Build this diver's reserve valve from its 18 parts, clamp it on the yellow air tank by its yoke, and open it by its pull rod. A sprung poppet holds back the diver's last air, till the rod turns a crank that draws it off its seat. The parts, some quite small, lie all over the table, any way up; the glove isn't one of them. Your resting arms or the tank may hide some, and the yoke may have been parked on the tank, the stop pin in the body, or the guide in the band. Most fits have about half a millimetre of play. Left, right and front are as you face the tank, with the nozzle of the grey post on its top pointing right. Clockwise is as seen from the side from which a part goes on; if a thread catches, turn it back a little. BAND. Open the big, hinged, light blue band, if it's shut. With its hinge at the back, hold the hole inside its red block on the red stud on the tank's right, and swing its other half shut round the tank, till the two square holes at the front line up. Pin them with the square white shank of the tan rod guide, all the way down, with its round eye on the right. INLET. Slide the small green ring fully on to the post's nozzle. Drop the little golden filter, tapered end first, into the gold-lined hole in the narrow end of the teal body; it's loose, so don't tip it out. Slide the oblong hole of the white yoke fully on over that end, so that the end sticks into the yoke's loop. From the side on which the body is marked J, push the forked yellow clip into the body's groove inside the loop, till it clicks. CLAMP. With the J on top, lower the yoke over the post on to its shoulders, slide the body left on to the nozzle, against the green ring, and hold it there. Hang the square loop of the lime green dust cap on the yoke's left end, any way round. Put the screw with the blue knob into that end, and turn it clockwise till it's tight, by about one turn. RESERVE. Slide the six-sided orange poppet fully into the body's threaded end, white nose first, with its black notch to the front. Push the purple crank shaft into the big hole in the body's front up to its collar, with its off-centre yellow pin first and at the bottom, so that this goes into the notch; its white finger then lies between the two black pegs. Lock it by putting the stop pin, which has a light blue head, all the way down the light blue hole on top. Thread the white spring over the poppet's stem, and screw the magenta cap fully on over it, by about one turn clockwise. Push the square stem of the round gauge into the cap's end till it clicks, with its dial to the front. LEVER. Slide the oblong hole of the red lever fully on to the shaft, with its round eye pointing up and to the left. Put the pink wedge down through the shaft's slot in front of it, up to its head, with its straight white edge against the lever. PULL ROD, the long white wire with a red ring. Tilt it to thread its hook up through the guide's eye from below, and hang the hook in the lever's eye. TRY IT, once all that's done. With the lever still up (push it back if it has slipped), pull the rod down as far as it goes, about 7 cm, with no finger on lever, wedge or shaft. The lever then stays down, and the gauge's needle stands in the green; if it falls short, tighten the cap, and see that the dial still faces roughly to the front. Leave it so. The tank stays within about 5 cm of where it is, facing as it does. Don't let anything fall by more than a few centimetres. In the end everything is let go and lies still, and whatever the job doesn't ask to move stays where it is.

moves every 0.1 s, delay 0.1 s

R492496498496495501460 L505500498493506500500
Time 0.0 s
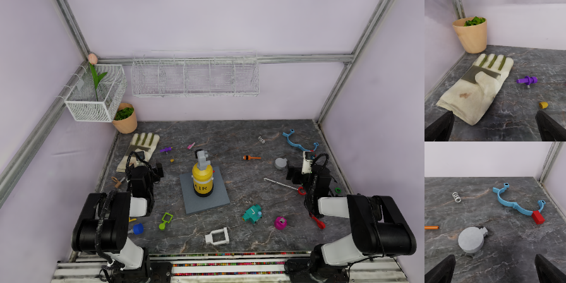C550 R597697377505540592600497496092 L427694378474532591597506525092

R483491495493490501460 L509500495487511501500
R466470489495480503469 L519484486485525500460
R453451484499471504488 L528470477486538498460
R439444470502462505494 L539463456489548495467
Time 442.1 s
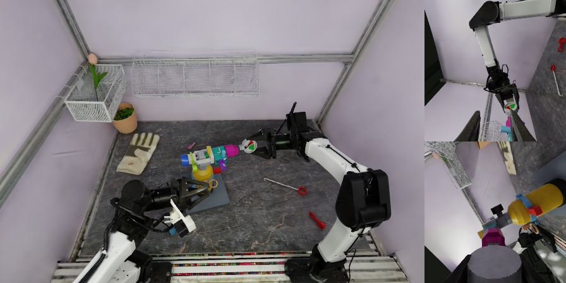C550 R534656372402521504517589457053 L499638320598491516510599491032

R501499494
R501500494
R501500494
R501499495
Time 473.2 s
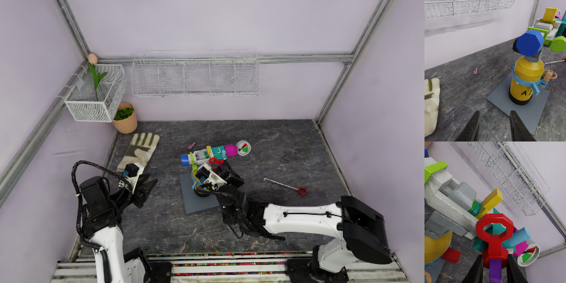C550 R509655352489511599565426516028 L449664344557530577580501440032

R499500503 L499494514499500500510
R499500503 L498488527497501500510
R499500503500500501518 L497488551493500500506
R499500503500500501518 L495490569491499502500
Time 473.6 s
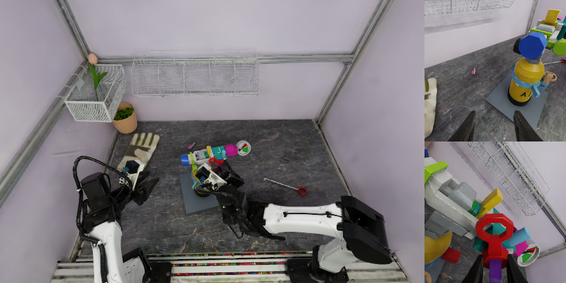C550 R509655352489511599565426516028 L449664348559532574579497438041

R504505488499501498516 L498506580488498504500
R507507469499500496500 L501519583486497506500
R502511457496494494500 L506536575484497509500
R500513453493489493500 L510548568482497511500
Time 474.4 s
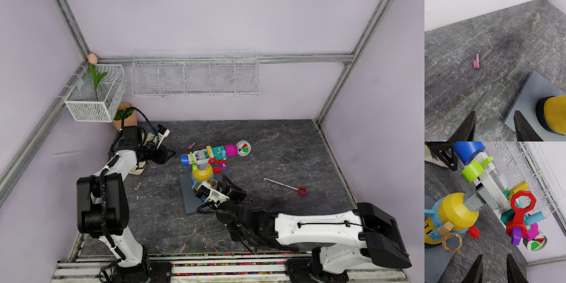C550 R509661338475525594551421535028 L457689390557565550577480439042

R529564456451475482500 L512565530477497529500
R546569453442481481500 L514547536482496531500
R561559450435493485500 L516514546495494524500
R569548446432502488500 L517493551505492517500
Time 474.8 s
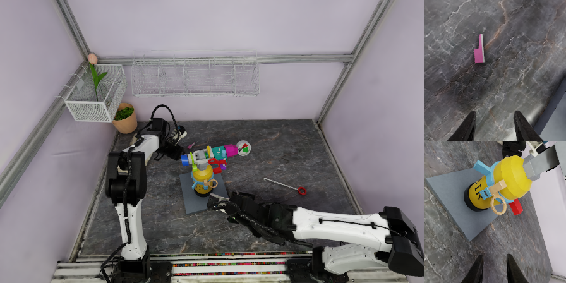C550 R517677331466566567528439574028 L465708403539586534580487441042

R567529445432512495500 L509498537506491510500
R562515443433519499500 L504510527504492507500
R550496447436525506500 L497519514500493505500
R540482450440529511500 L497518509499495504500
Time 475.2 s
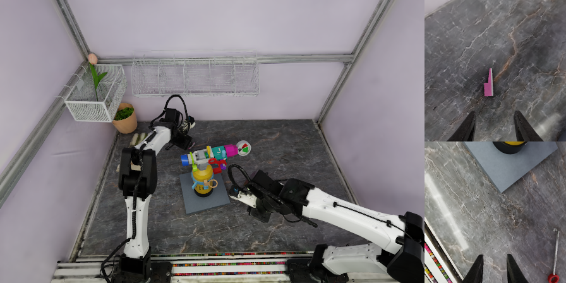C550 R538685324477595522542489590028 L470705414530586541583498444042

R529473458447530514500 L497509507501497503500
R520470464452529515500 L499502508502498503500
R511473472461525515500 L499501508502498503500
R506475478468522516500 L500502507502498503500
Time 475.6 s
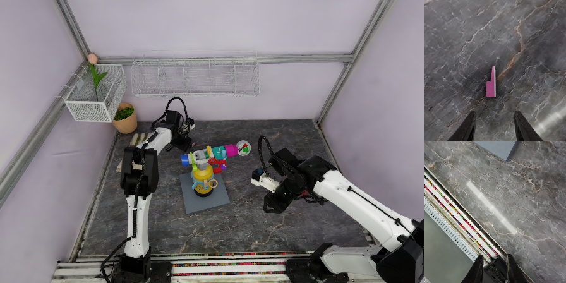C550 R549678320465593490569533564028 L469708414528587541584498446042

R497481499487515519500 L499503505
R491484519504510522500 L500505503
R489486540527506525500 L501504501
R491488553543504527500 L502502500
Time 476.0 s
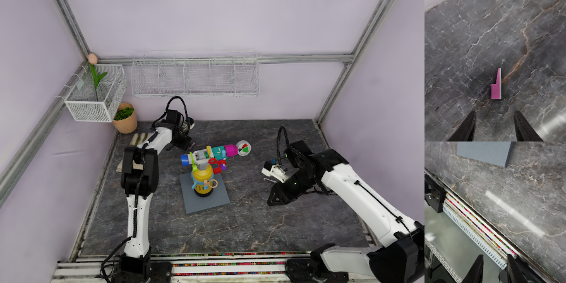C550 R550673325448585491574550546028 L468709416525587542585501448042

R497482553554502526500
R501473555560501523500 L501498501
R505465547561500519500 L500498501
R508459538561500515500 L500498501
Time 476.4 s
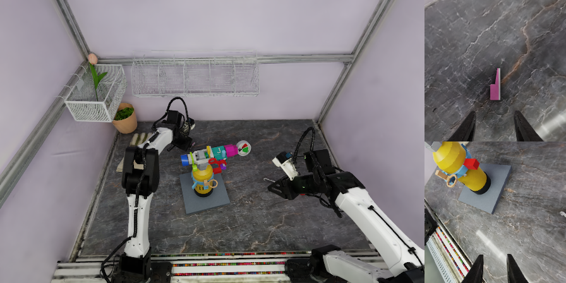C550 R554673340434567534570539560028 L469709416525587542585501447042

R509462524552499510500
R509466513543499506500
R506471506534498503500
R504476501528498502500
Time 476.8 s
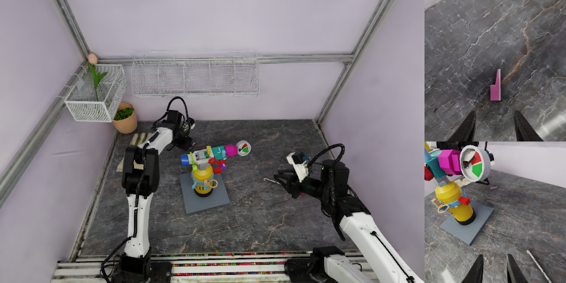C550 R559666348432539563571514569028 L469709416525587542585501448042

R499483498519496501500
R496489496513496501500
R494493496508495501500
R494498494505496501500
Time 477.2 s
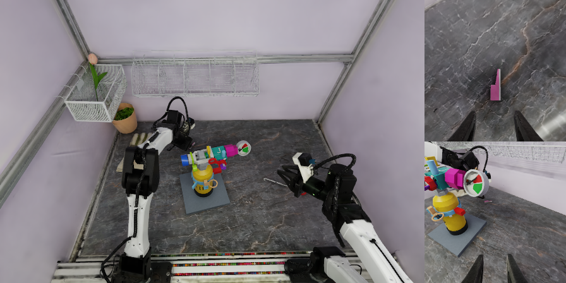C550 R561661350433527569572502569028 L469709416525587542585501448042

R494499494503496501500
R495501494502496501500
R496501494501497500500
R497500496
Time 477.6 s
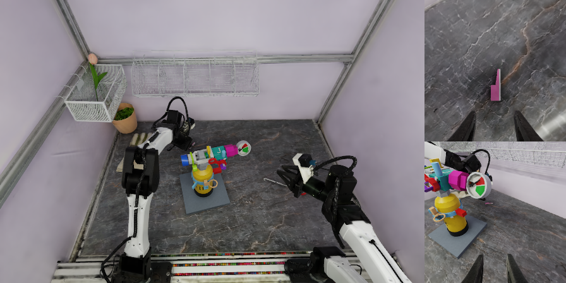C550 R560661349431525569571501571028 L469709416525587542585501448042

R498500497
R499502499
R499502500
R499502500
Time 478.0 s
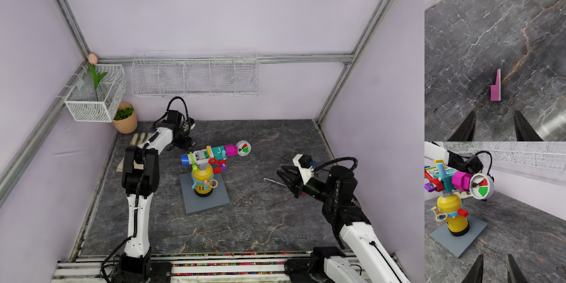C550 R560661349431524568570500571028 L469709416525587542585501448042

hold
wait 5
L501506502
L503513505499500499500
L504518507
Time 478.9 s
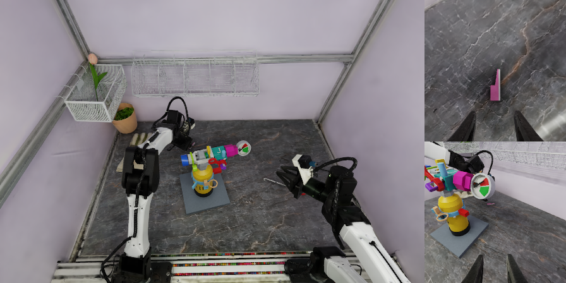C550 R560661348430524568570500572028 L469709416525587542585501447042

L504522507
L503519503
L503514503
L503510504
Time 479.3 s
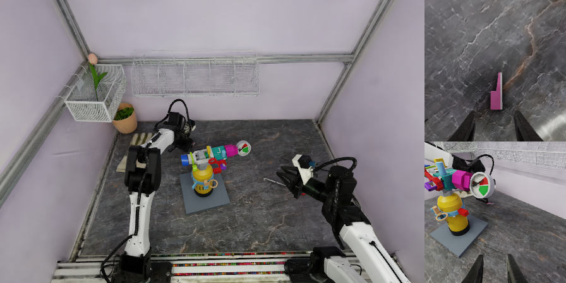C550 R560661348431524568570500571028 L469714418525588541585500447042

L504511504
L504513504
L504514503
L504513503
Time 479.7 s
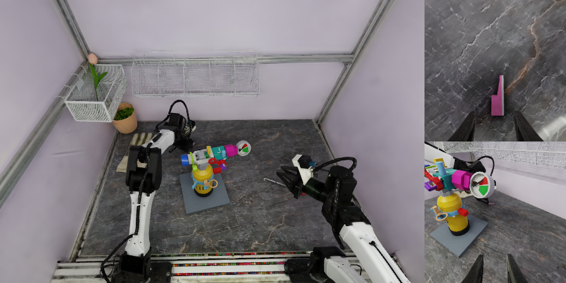C550 R560661348431524568570500571028 L470716419526587542585500447042

L503510502
L503507502
L503505501
L503504501
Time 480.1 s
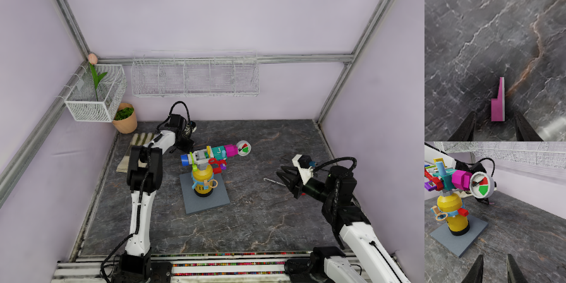C550 R560661348431524568570500571028 L470718419526587542585500447042

L503505500
L502505500
L502505500
L501504499
hold
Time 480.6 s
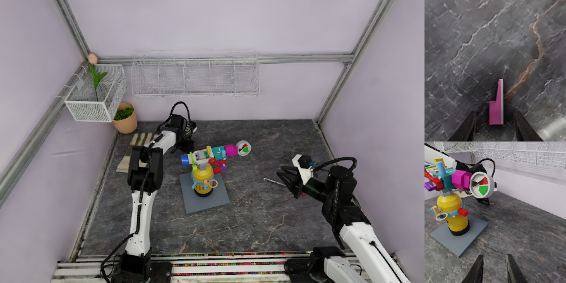C550 R560661348431524568570500571028 L471719419526587542585500447042

hold
hold
hold
hold
L499500499500500500460
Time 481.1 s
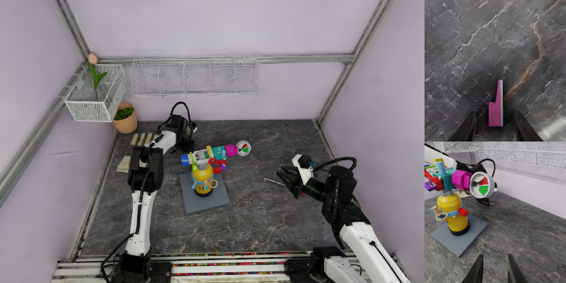C550 R560661348431524568570500571028 L471719420526587542585500447042

L499500499500500500460
L499500499500500500481
L499500499499500500487
L499500499499500500487
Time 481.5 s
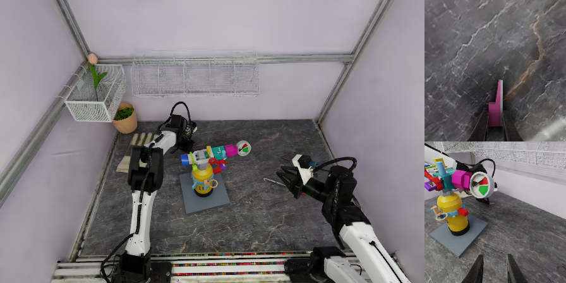C550 R560661348431524568570500571028 L471719420526587542585500447015

L499500499499500500487
L500491497
L501483494498501500490
L500474497
L500466499500500500490
L500468502
L500474501
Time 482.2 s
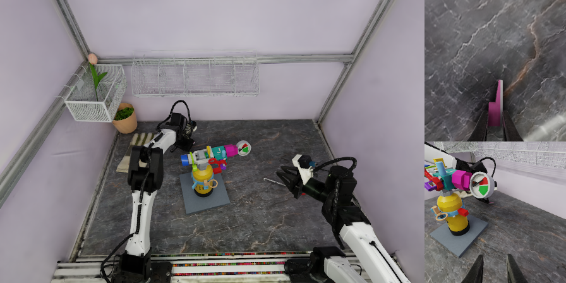C550 R560661348431524568570500571028 L471717419526588540585499447015

L500477501
L501476502503500499490
L501476503504500499490
L501475504504500499490
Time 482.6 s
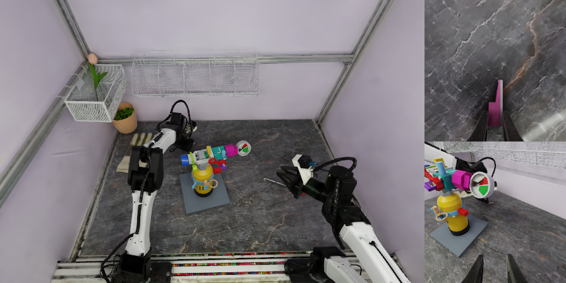C550 R560661348431524568570500571028 L471717418525589538585498447015

L501476505504500499490
L501481504504500499490
L501490502
hold
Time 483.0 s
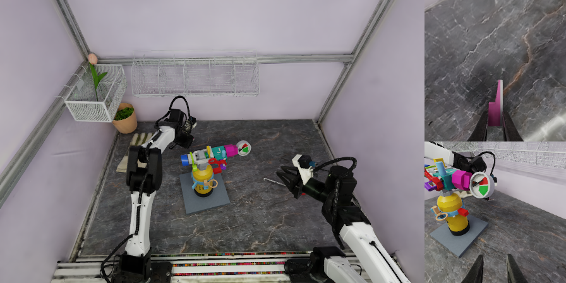C550 R560661348431524568570500571028 L471710420526587542585500447015

L500506499
L500508498
L500508498
L500508498
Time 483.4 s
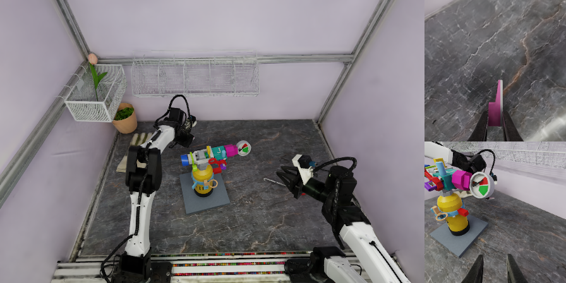C550 R560661348431524568570500571028 L471709420526587543585500447015

L500507499
L500504500
L500503501
L500504500
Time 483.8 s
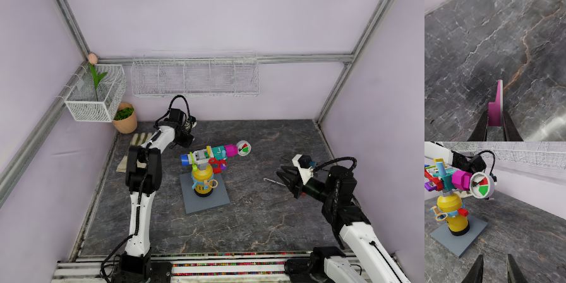C550 R560661349431524568570500571028 L471710419526587542585500447015

L500504500
L500504500
L500504499
L500504499
L500504499
L500504499
L500504499
L507500497501504501490
L514497494504507501490
L522489491506511501490
L527477489509515501490
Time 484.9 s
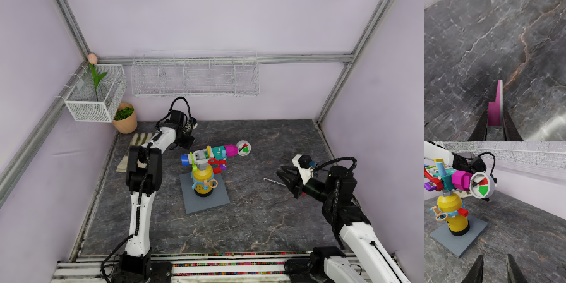C550 R560661349431524568570500571028 L473713418527587541584500445015

L528456495515516501490
L526439500520517501490
L524428505525518501490
L522425507527519502490
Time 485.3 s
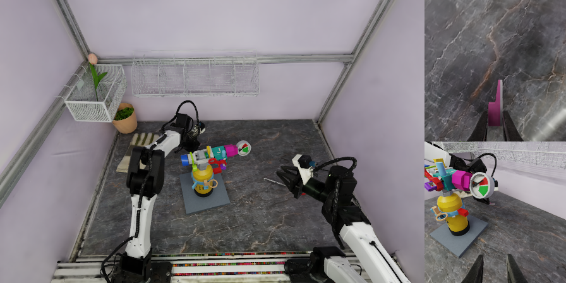C550 R560661349431524568570500571028 L481709413532585542575505434015

L523415504531522504490
L525406502536524505490
L528395495540526506490
L528387490544526507490
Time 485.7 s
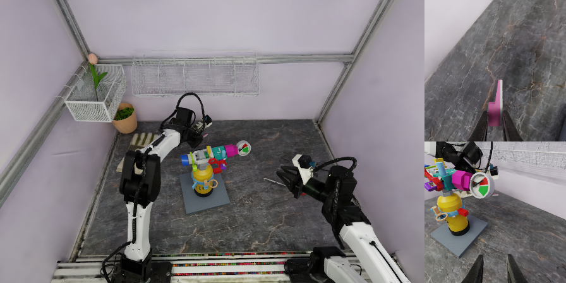C550 R560661349431524568570500571028 L488690413539574555560525424015

L528384484545525507490
L527386478546525507490
L529392469545525505490
L531398460544525504490
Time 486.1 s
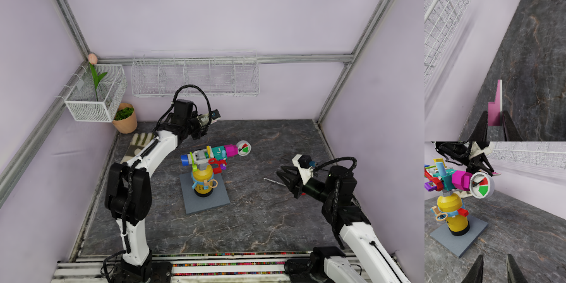C550 R560661349431524568570500571028 L497660408552552568538558428015

L535406449542527501490
L538411441542529499490
L537420431540531498490
L535427424539533497490
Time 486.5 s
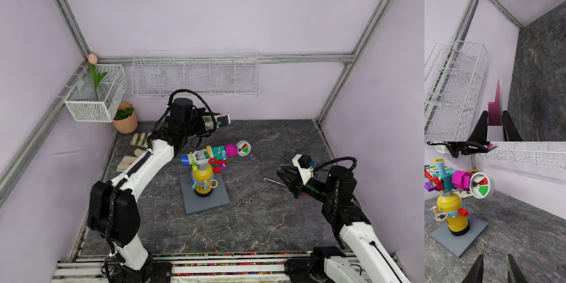C550 R560661349431524568570500571028 L508638393570528565519581445015

L530436415538533497490
L525443410538534497490
L519457406535533497490
L515467405533533498490
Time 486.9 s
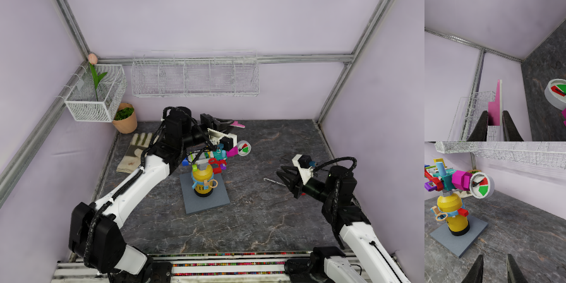C550 R560661349431524568570500571028 L519624368590510543506594468015

L513498412521529501490
L514522420511525505490
R495509495490498501500 L516551441497515510490
R489518491479496501500 L517569459486507513490
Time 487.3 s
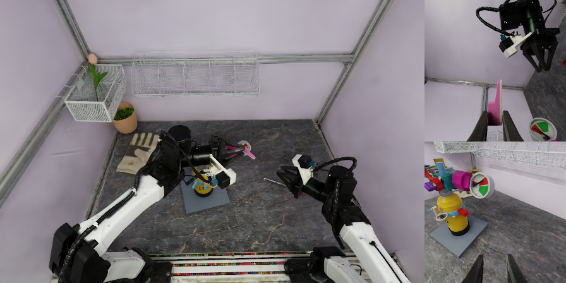C550 R560661348431525568570500571028 L525627341599506515496598483015

R481529481465493500500 L513579472480499517490
R478540473454491499500 L509582478477494519490
R476544461446490497500 L504581480477492520490
R477543451441489496500 L501582480477491521490
